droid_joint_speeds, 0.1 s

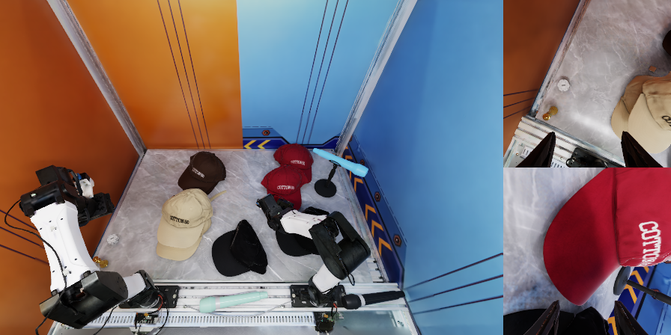R joints 34 93 42 -10 41 -39, 335 -216 56, 67 -35 -65, 58 -31 76, 50. L joints 36 71 85 -81 4 11, 207 439 266, 37 17 -91, 42 -91 0, 66. Camera -134 -64 891, 65 0 -76, 0 -100 0

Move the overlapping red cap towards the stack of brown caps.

[0.00, 0.00, 0.00, 0.00, 0.00, 0.00, 0.45, 0.00, 0.00, 0.00, 0.00, 0.00, 0.00, 0.28]
